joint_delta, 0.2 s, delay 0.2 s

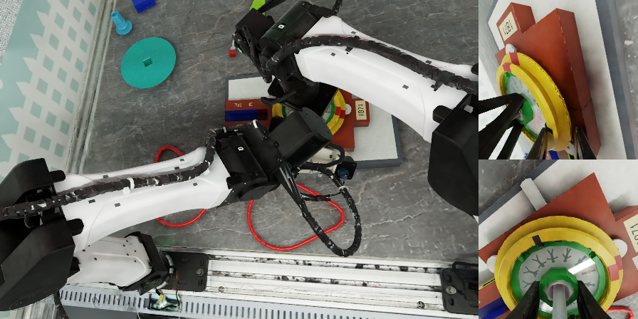R joints 49 130 115 -73 9 79, 314 18 86, 15 -9 -99, -51 -86 0, 37. L joints -58 89 48 -17 -22 59, 251 40 79, 59 -18 -79, -74 26 -62, 23. Camera -1 3 712, 31 21 -93, 7 -98 -20

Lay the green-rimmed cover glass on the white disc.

R501528549453502658463 L500500501499500500477
